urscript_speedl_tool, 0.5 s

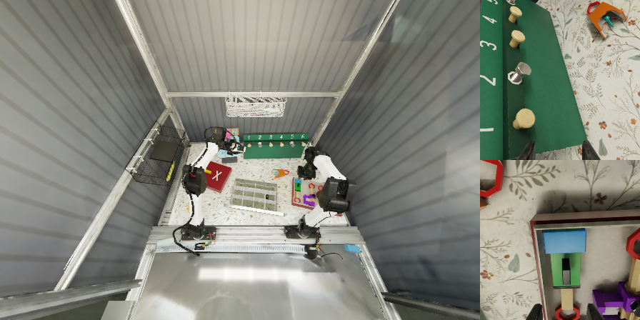R 397 787 452, 1 100 5, 96 0 -28, 31. L 0 680 615, 81 55 22, -21 62 -76, 34. Camera 897, -1 79 61, 100 2 0

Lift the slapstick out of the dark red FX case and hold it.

speedl(in_tool([-0.001, 0.000, 0.000, 0.00, 0.00, 0.00]), a=5) # right
rq_move(175) # right
speedl(in_tool([0.000, 0.000, 0.000, 0.00, 0.00, 0.00]), a=5) # left
rq_move(161) # left
